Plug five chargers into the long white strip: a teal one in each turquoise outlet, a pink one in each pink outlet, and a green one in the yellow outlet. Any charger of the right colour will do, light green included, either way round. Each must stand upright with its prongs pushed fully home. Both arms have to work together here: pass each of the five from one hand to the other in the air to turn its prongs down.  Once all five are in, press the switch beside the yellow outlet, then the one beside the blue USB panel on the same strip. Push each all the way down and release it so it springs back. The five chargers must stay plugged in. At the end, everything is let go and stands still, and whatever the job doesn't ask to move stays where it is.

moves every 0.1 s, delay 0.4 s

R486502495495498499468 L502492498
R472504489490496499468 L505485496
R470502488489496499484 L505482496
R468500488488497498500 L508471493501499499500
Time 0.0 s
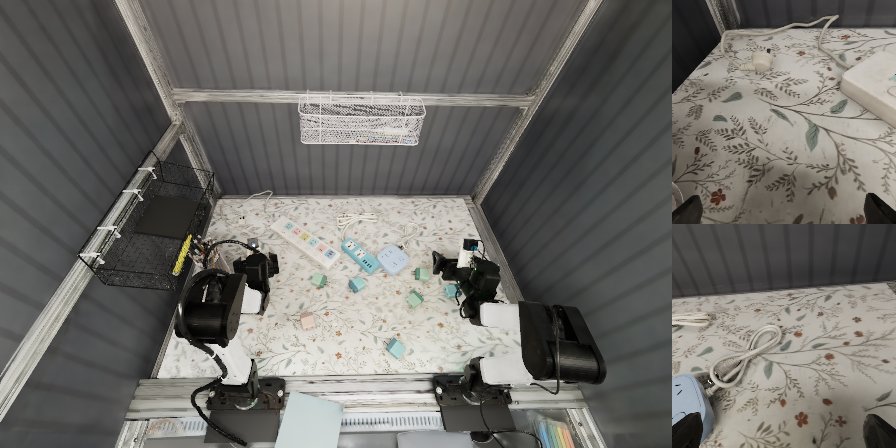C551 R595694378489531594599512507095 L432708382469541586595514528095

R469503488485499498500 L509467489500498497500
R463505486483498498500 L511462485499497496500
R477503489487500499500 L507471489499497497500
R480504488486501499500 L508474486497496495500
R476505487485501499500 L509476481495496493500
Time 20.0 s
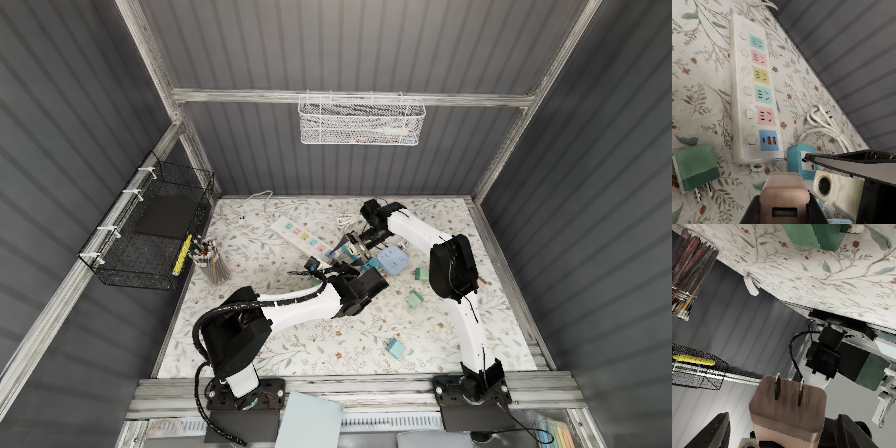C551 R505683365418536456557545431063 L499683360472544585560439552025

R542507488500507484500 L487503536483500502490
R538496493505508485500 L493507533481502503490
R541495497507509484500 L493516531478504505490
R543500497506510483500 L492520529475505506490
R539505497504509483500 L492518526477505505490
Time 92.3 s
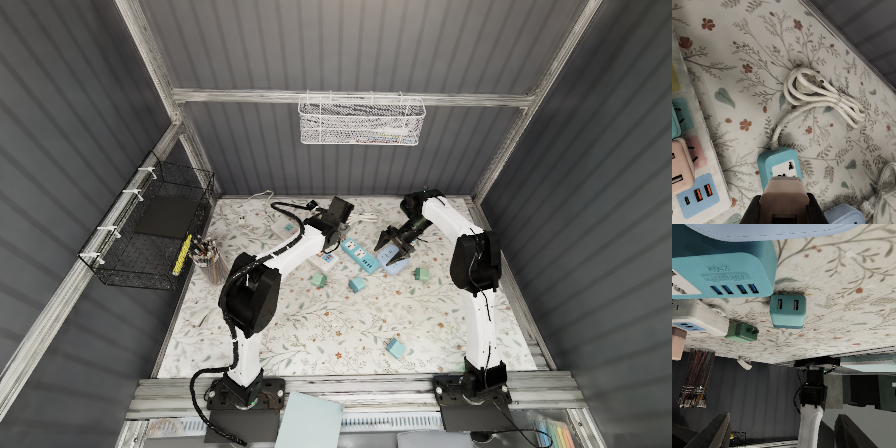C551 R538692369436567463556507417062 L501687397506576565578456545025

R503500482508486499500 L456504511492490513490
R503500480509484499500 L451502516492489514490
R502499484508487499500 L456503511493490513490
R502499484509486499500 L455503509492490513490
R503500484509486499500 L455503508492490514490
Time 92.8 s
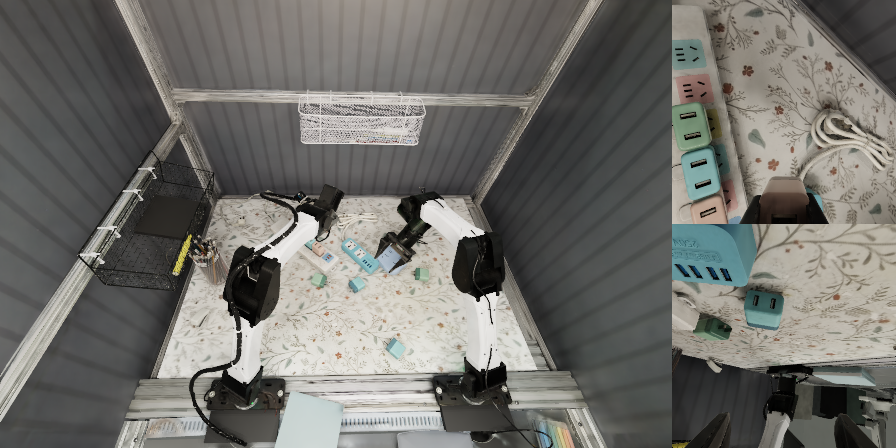C551 R539693363444572459568512428062 L488686405492578562577465554025

R504501481509484499500 L452501513492489514490
R503500485508487499500 L456503507492490513490
R503501483509485499500 L454507505490490514490
R503503480511482498500 L453509504489489515490
R503502481510484499500 L460508503490491513490
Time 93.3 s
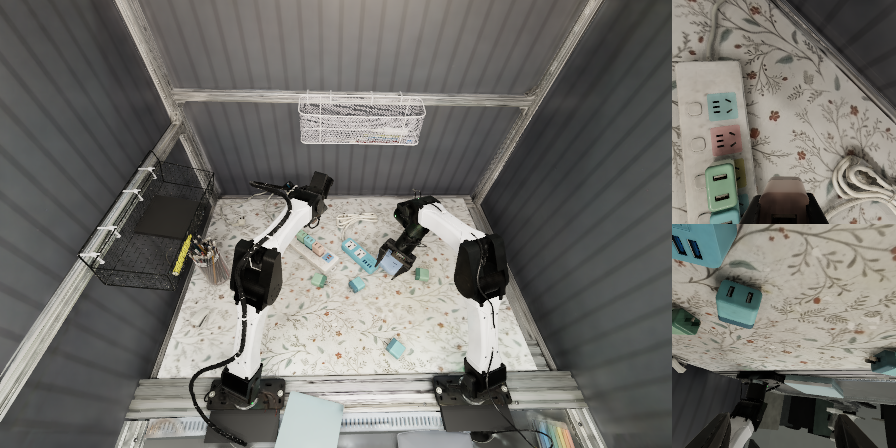C551 R540694356452576457579517442062 L475685415478579558573474563025

R503503480512481499500 L467518494489492512490
R504504479513479499500 L475525484487493511490
R505506475514476498500 L487532480487495509490
R505506473515475498500 L494536479488496508490
R505507474516474498500 L497536478489496506490
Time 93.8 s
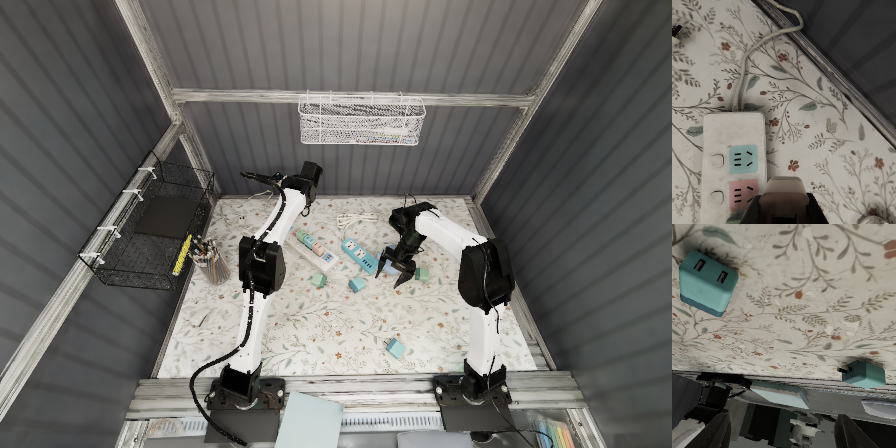C551 R541695349461581456589521460062 L462686422465578551568484571025

R506507476516474498500 L498535479490496506490
R505508478516474497500 L499522486494497505490
R505509478516474497500 L498513490496497504490
R505509478516474497500 L495509492497497504490
R505508478516475498500 L494508491497496504490
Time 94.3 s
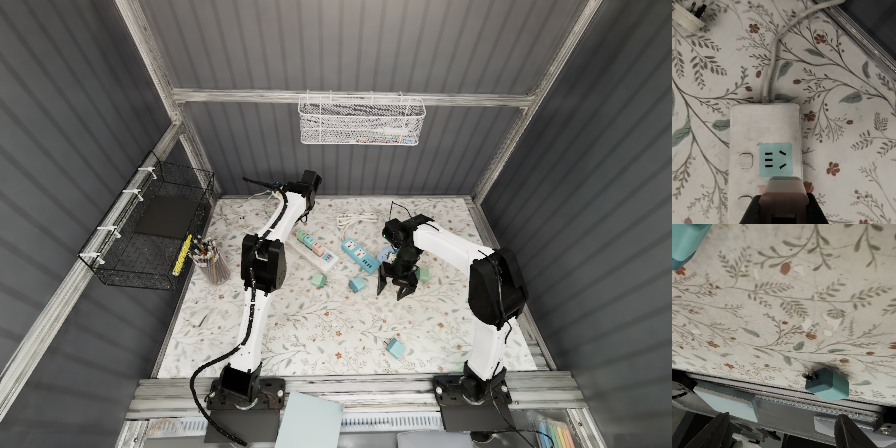C551 R542698337476589461597522492062 L460698417460582541568496574025

R505508479516475498500 L494508491496496504490
R504508480516475498500 L493509490496497505490
R504509481516475498500 L494508490496497504490
R503509482516476497500 L495506492496498504490
R503507490512483498500 L497502494498499502490
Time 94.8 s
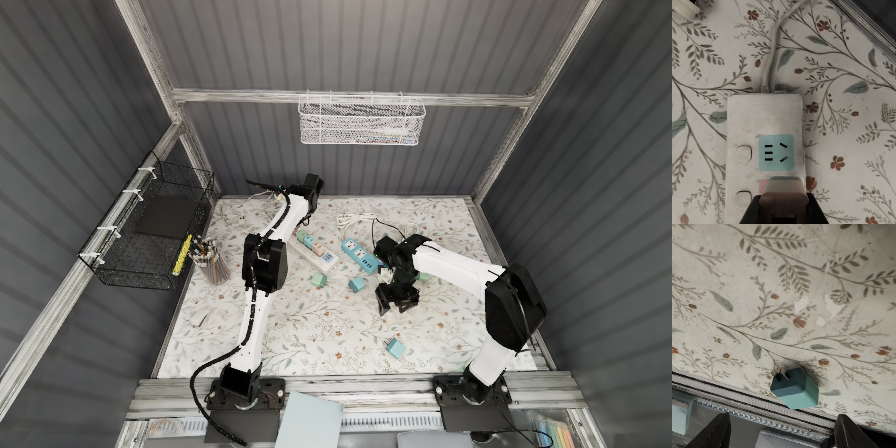C551 R544701325490595471595518527062 L461699417460582541567496574025

R502505493511485498500 L499501497
R502505494510487499500
R503505491509487498500 L500497500
R502504491508488499500 L500497500
R501504495507491499500 L500497500
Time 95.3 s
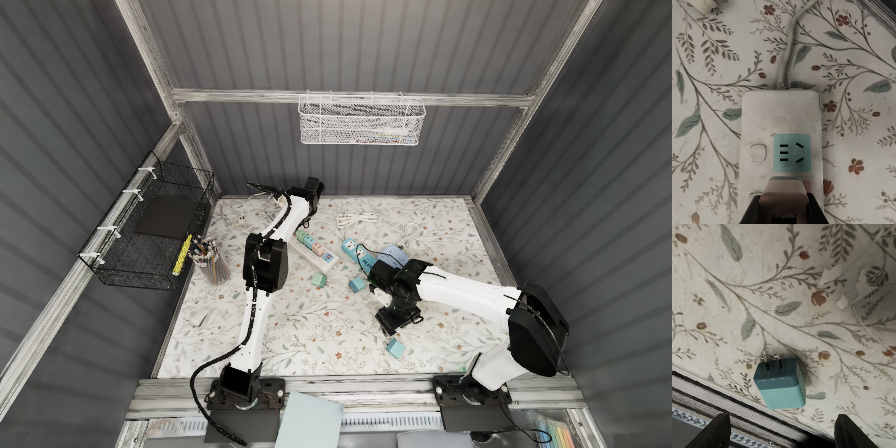C551 R545704316499599486582509556062 L459702414456582537566502575025

R502504496507492499500 L500497500
R501504495507492499500 L501496501
R501503495506492499500 L501496501
R501503496506493499500 L501495502
R501502500504496499500 L501495502
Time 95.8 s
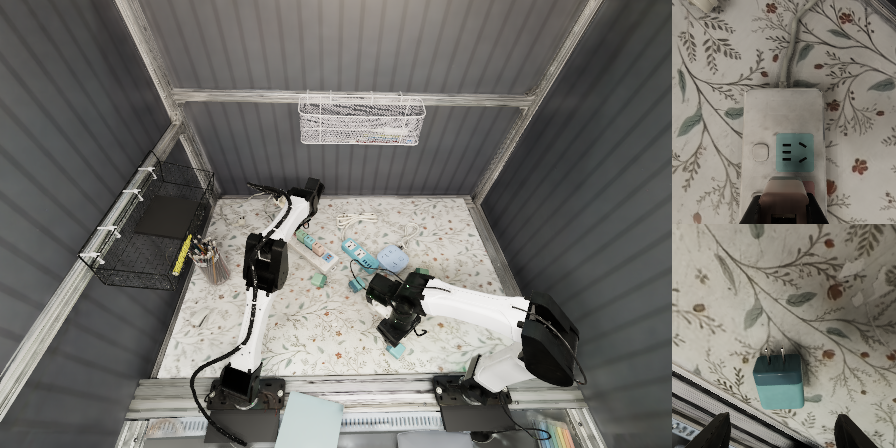C551 R545705312501600493575504566062 L459702414456582536566502575025

R501502501503497499500 L501495502
R501501503 L501496501
R501501502 L501496502
R501501502 L501496501
L501496501
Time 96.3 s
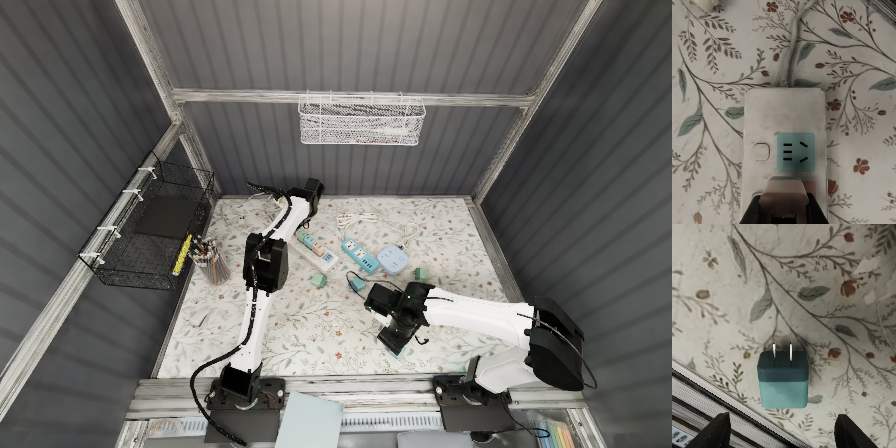C551 R545706310502600497570500572062 L459702414456582536566502575025

L501496501
L501496501
L501496501
L500496500
L500496501
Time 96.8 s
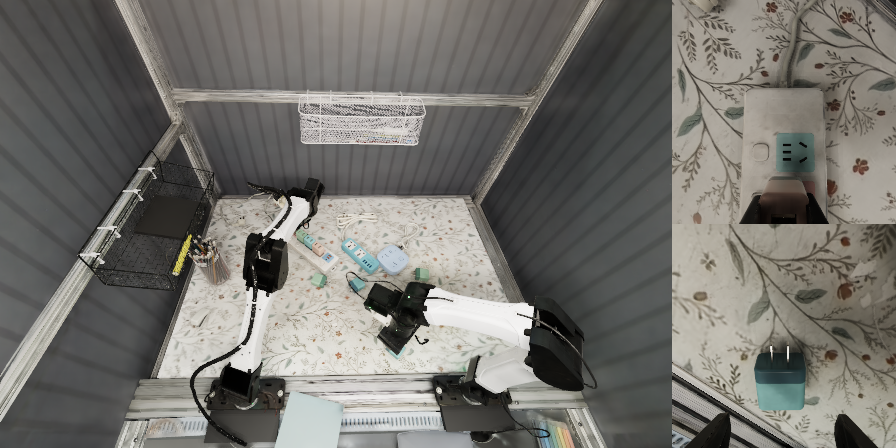C551 R546706311503600499569499572062 L459702414456582536566502575025

L500496501
L500497500
hold
hold
hold
hold
